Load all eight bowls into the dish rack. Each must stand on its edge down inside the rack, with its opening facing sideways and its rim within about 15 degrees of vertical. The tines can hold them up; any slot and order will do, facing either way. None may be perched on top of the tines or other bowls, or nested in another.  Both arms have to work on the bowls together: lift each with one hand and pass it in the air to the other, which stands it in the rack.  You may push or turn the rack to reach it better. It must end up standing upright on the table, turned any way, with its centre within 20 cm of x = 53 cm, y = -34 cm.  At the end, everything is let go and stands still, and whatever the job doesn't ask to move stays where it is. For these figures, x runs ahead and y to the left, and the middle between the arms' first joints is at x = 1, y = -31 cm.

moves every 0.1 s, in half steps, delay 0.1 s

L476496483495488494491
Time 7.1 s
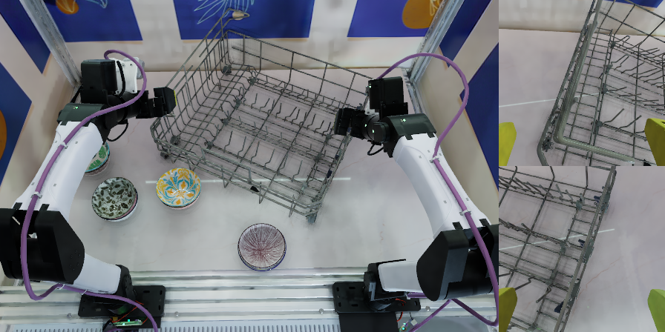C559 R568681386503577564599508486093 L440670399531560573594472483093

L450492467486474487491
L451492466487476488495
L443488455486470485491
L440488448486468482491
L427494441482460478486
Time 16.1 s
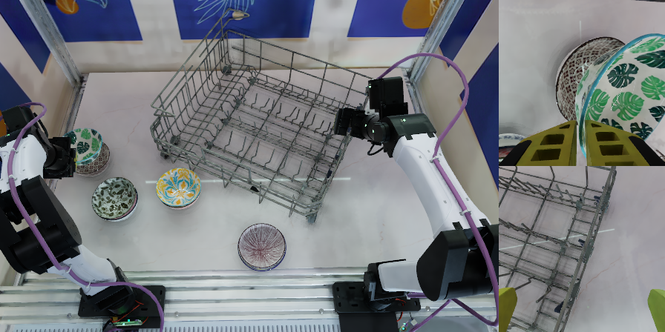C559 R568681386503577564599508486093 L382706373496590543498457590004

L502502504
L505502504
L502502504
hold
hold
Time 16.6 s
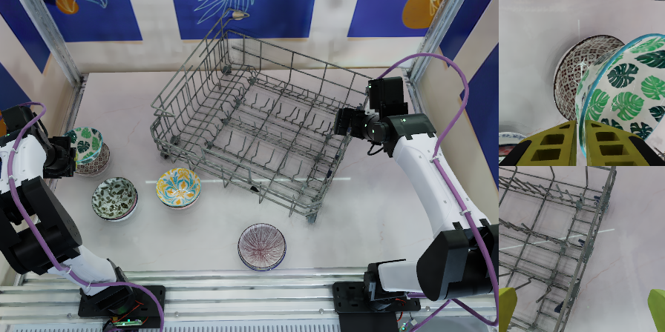C559 R568681386503577564599508486093 L382705374497590543498457590004

hold
hold
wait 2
R483488497502492499492 L506474504502504504498
R465474493503486496492 L513444504504506507498
R451462491504478495495 L520416503505510511498
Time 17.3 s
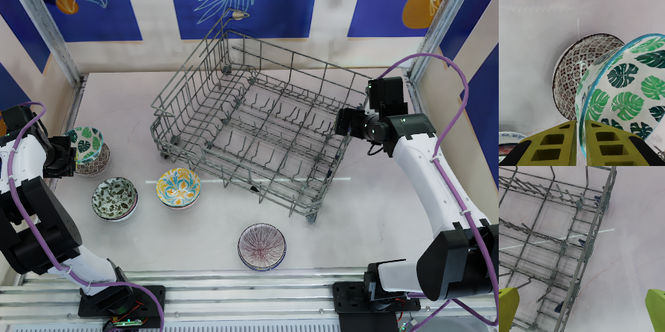C559 R567681386502577564599508487088 L382704374497590544499456590004

R458460492504482495500 L518424500505508509498
R463452494507482496492 L529424494505510513498
R460450491507480496492 L538430487503512514498
R452446489506478495500 L549426486502516517498
R461452490505482497500 L534436487504512516498
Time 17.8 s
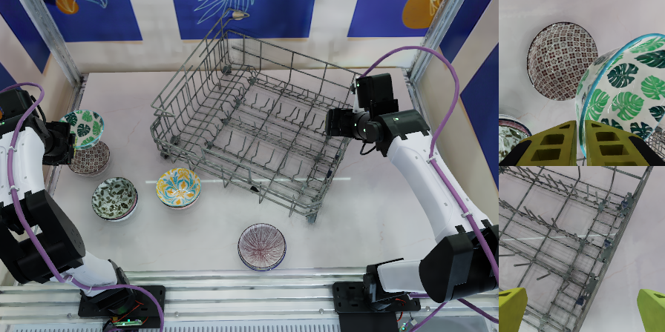C559 R558677385496576565600506500078 L388690376496587550509451587004

R463452490504480495491 L531434486506512520498
R462456488504480495491 L535438485506514521498
R451452487504476495500 L548430484508518525498
R461462490503480496500 L535442489508512521498
R460464491502480495492 L534440487512512523498
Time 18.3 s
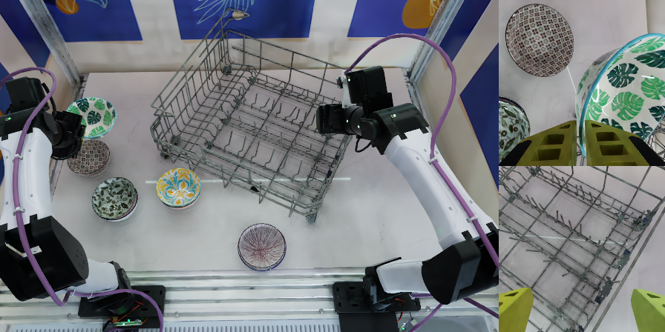C559 R550669384489573567599504513069 L398678376496583556525447581004

R455466491501478493492 L537442488513512525498
R448464491501474493500 L543438487514516527498
R447458489504472494491 L552432487516518528498
R447458489504470494491 L550430488522518529498
R449462488504472494500 L542438490521514528498
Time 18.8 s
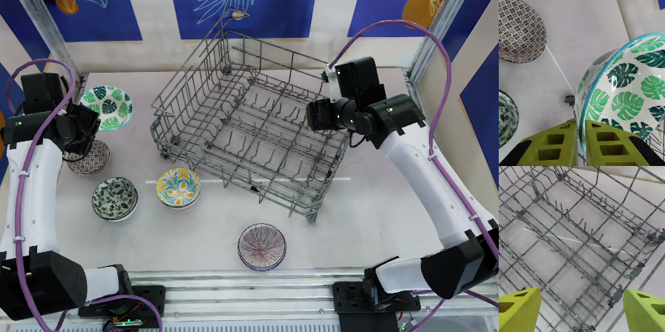C559 R541662383481572567596500527056 L410668375496577563542444571004

R445462490503472492492 L546442493523516527498
R443462489503470492492 L547444496525516528498
R450466490501474493500 L540452500523514524498
R450468490503472492492 L543452505528514524498
R449470488503470492492 L547454510532514524498
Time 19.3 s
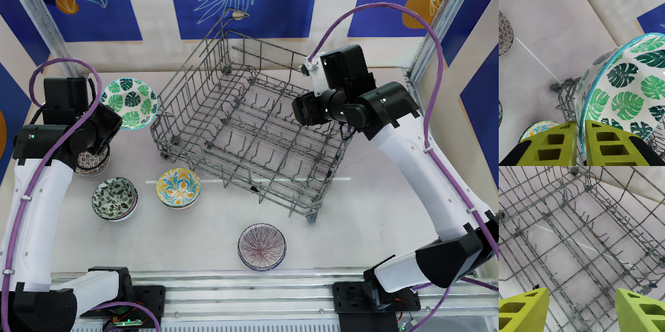C559 R531654382472571565590496543044 L424660371501570571561443555004

R453472490503472492500 L544460516533512521498
R451474491503472492500 L549464518534512519498
R449474492503472492500 L551466521536510518498
R451476491504472494500 L552466523537510515498
R451478491504472494500 L559468524538512512498
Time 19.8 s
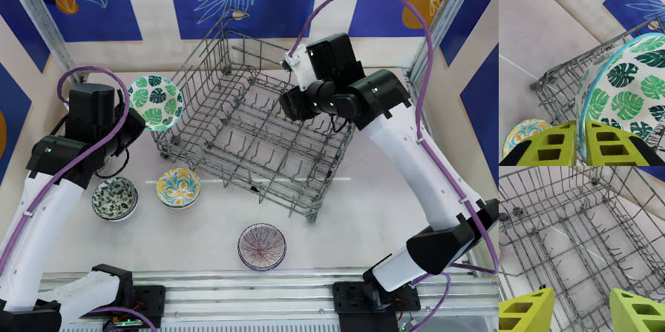C559 R521649381465570562582490556038 L439656370508561579575444536004

R453480490504472494500 L560470526539510511498
R450478494504472494500 L569470525540510509498
R448484495504470494500 L572476526539510507498
R451488496503472492500 L570478527540508504498
R453490495503472492500 L565482527539506502498
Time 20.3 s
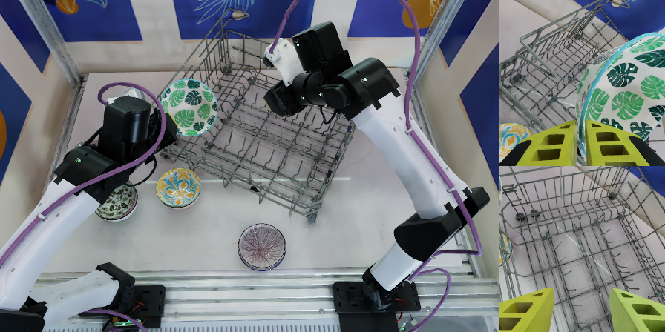C559 R513645381458569559572486568038 L456658370520552583583446514004

R462492495502476495500 L549480526534502501498
R467498497502480495500 L540482527531500500498
R470502498500482496500 L534488527529496499498
R469502500501484497500 L533496526525496501498
R471502501501486497500 L529500526521496501498
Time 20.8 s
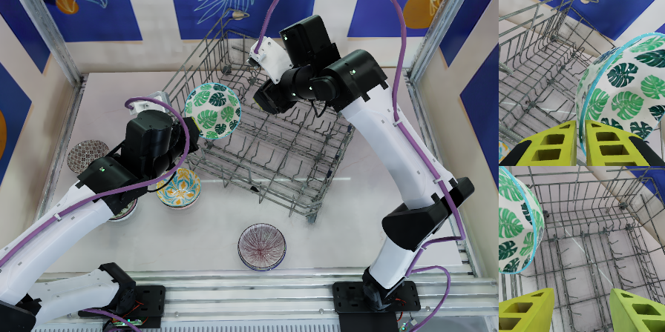C559 R506644382454570555563482576038 L467659371528543586585448499004

R475500499502486499500 L522494525520494499498
R477496498502488499500 L516490523519492497498
R477496498501490502500 L514490520519492497498
R478496500501490502500 L512492519516492496498
R479498499500490500500 L512496519516492496498
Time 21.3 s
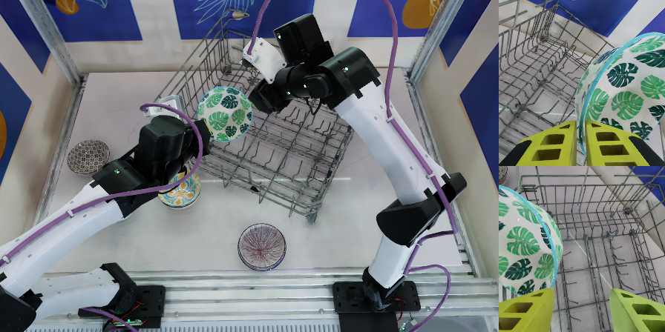C559 R504645383452570553559481579038 L472661371530540587586450493004

R479498502502490499500 L512496519516492496498
R482498500500492500500 L509494518514492497498
R485498497500494500500 L503492519513490495498
R487498496 L497488517513490495498
R488496495 L496488518512490494498
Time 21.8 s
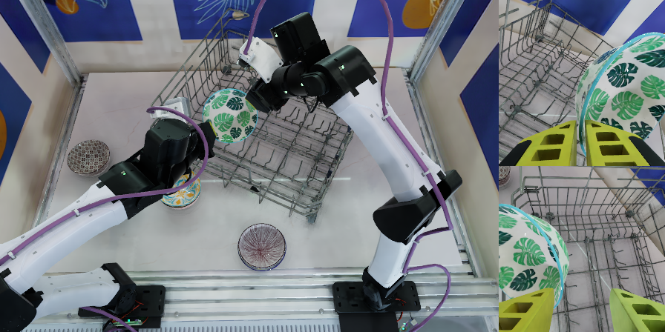C559 R502645383451570552557480580038 L475662372532538587587451490004

R489498496 L495490516511488495498
R490498498 L495490516511488495498
R492498497 L496488513509490495498
R495500498 L498488510509492495498
L499488507506496495498
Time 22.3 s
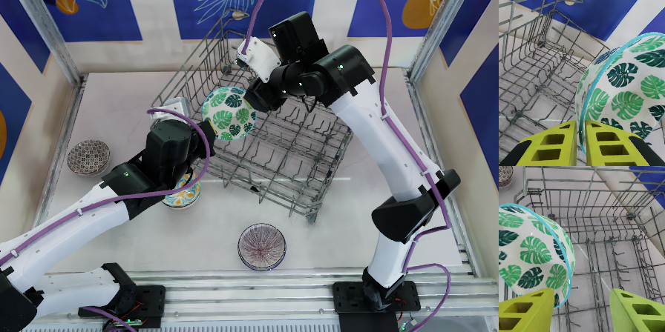C559 R501644383450570552556480581038 L474662373529536589587451491004

L500492504
L501496502
hold
hold
hold
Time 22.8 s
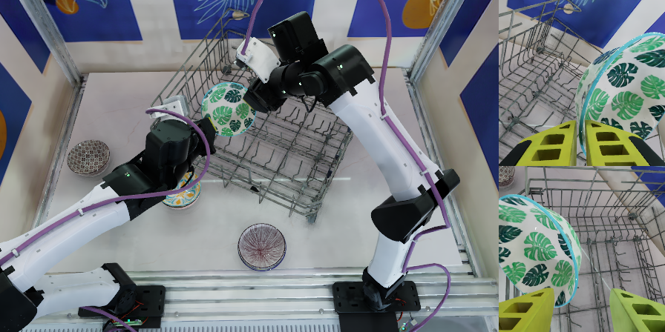C559 R501645383450570551555480581038 L474660374528532590586450491004

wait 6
R488506504
R479510508503500496500
R472514512
R476512514505500497500
R490504516505504497500
R497498520507506501500
R496500522507506501500
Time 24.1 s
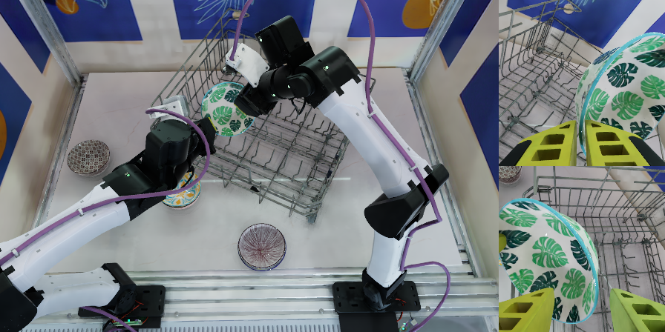C559 R496648382450572548552481583038 L474660374528532590586449491004

R494504523507506501500
R491508527507506501500
R491512527507506501500
R494512523506504499494
R497512520506504499494
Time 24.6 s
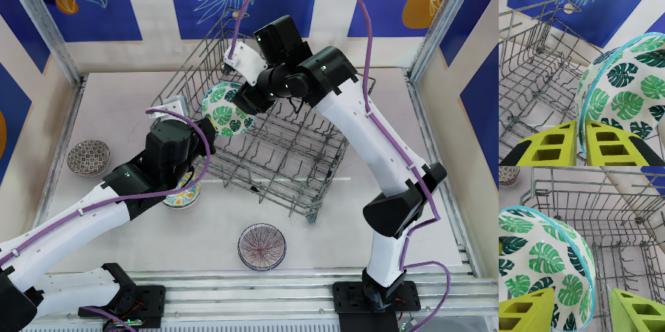C559 R495648384449571549552480583037 L474660374528532590586449491004

R498510519504506498500
R499510516504506498500
R501508515504506498500
R501506515504504498500
R500506513504504498493
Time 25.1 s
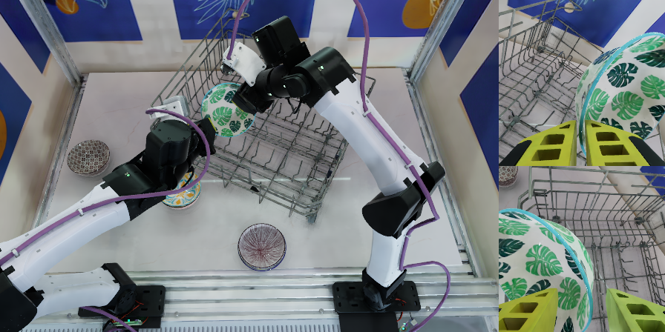C559 R494649385450571550553480582033 L474661374528533590586450491004

R501506511502504499493
R501506506
R502504504
hold
hold
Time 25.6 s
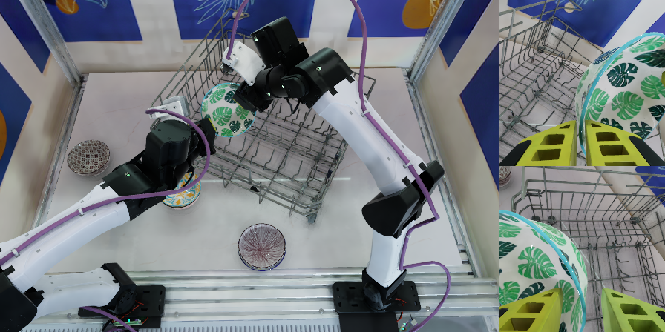C559 R495649386451570552554478581026 L474661374528533590586450491004

R500502500500500500494
R500502500500500500494
hold
hold
hold
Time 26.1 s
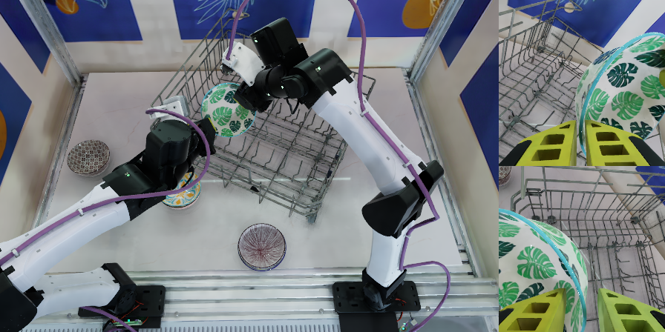C559 R494650386451570551554478581021 L474661374528533590586450491004

hold
R502496499500500500479
R502498499500500500479
R502498499500500500494
hold
hold
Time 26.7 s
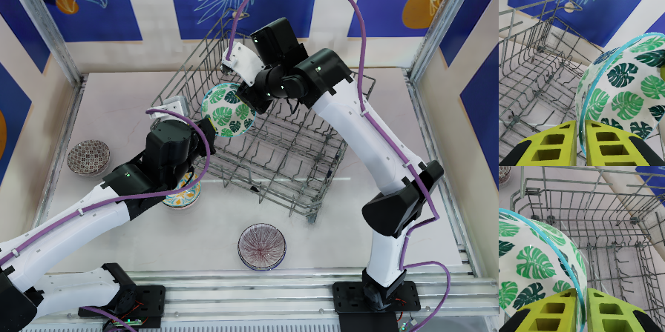C559 R495650386451571552553477581005 L474661374528533590586450491004

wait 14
L500498500500500500522
L500498500500500500522
R496492502 L500500500500500500516
R495492503505496502497
R497492504506496499497 L499504498
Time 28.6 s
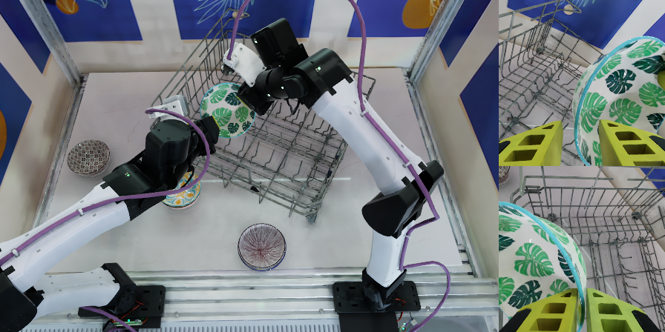C559 R495650386452572551556480581004 L474660374528532590586449491025

R497492504506496499497 L499506498
R500496513506496499497 L492498479
R502498521506496499497 L485490461
R521506541509500491497 L469498439489496496500
R539510563512504480497 L450514429478492493500
R545508567513506478497 L441532438472488494500
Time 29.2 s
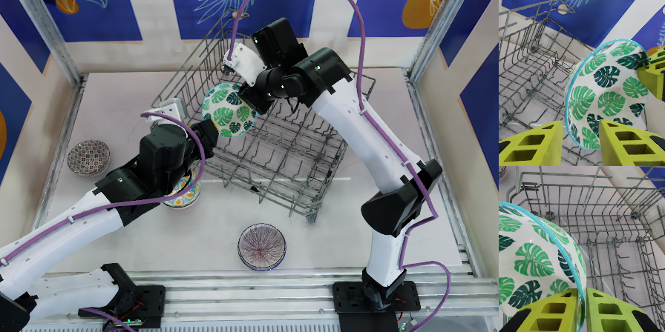C559 R496652388454572551555478581004 L474657369532531590583445489025

R558508565516506469497 L438556449464484496505
R569512557515508463497 L441572454460484496505
R570512550515508463497 L443574459460484496500
R576514553515508463497 L443576459460486496500
R583516557516508461497 L443580459457486495500
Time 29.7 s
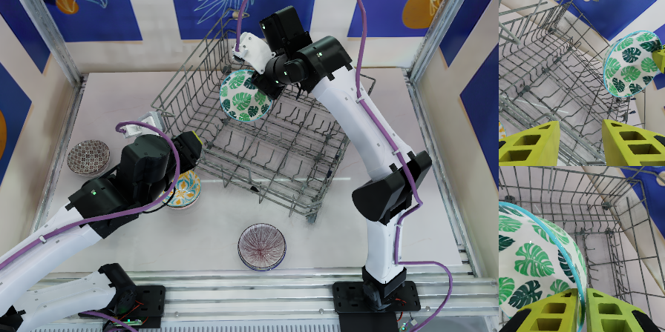C559 R505653400467573560554463575004 L465660360528541587578437505029

R582516559516510461497 L447584457457486495500
R584520563516510461497 L449586457455486496500
R581520567519510461497 L451588456455486496500
R581520571519510463497 L449588457455486496500
R559516555517508471497 L463572463466492499500
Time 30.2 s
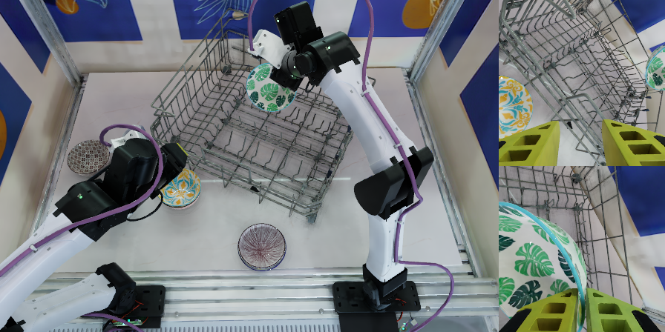C559 R519656410485573567549447569004 L457670356524556579571434525029

R559514555517508471497 L466570464466492499500
R561514559518508469497 L465570462465490498500
R574518566519510466497 L456578462462486495500
R564512555515510472497 L466566464468490498500
R567516556517512471497 L469568462467492497500
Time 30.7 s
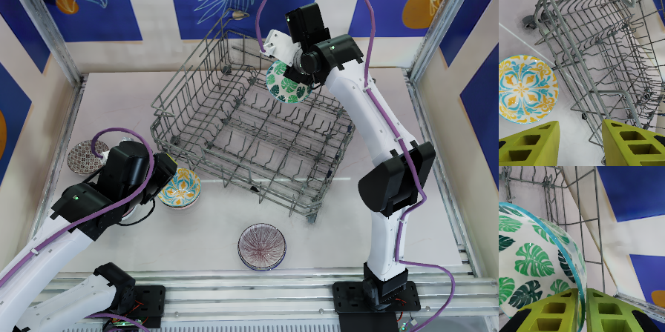C559 R530659420498568573543434562004 L450679353521567571565436541029

R567518556518512469497 L471570461465492493500
R576526560519512466497 L461580459461486493500
R586524564519516463497 L463584458459486490500
R589518565521518462497 L468582455458488488500
R579514558522518464497 L474578457461488489500
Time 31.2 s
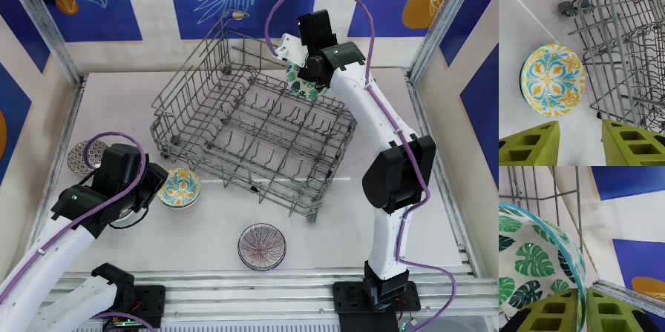C559 R542665429513562577534424556004 L444689350519576562556440557029

R559512546517514471497 L485564461468494489500
R548516536514512475497 L489560465470496490500
R543516532513512478497 L488560468471496492500
R541520528511512478497 L489558470474496493500
R541518524511514481497 L493552472477496494500
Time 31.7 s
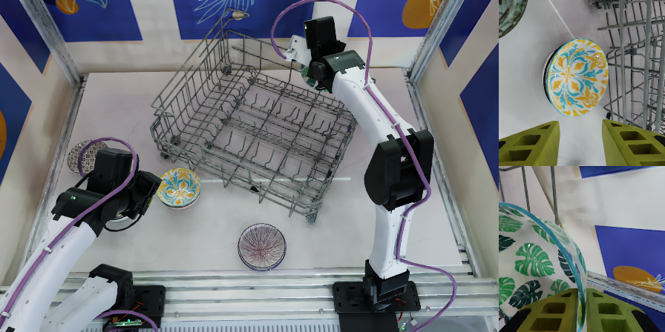C559 R550668435525554580527416548004 L441697348521581554548443567029

R538516521511514481497 L494546476479498495500
R536514518510512484497 L495540478481498494500
R533514517508512485497 L494536480484498495500
R534514514506512486497 L495534482484498495500
R534514514506512486497 L496534484486498494500
